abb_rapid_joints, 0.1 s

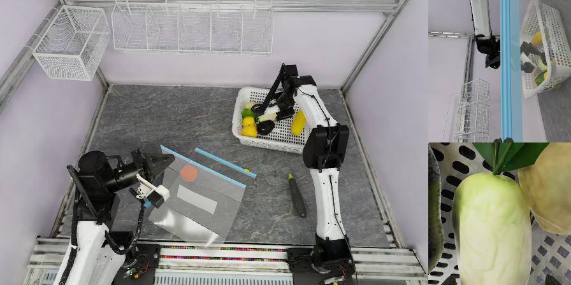R joints 7 150 143 -66 -4 -102, 565 -217 50, 29 11 -95, 89 33 31, 64. L joints 2 36 26 2 61 94, 217 160 266, 49 -87 -8, -9 4 -99, 3. Camera -87 29 845, 53 1 -85, 3 -100 0
T_ROB_R: MoveAbsJ [7.4,149.9,143.2,-66.0,-3.7,-102.5], vmax, fine, tool0;
T_ROB_R: g_MoveTo 64.1;
T_ROB_L: MoveAbsJ [1.7,36.4,25.8,2.4,61.2,94.0], vmax, fine, tool0;
T_ROB_L: g_MoveTo 2.8;

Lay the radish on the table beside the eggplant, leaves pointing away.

T_ROB_R: MoveAbsJ [7.5,152.6,144.3,-65.9,-4.1,-102.7], vmax, fine, tool0;
T_ROB_R: g_MoveTo 63.0;
T_ROB_L: g_MoveTo 0.0;
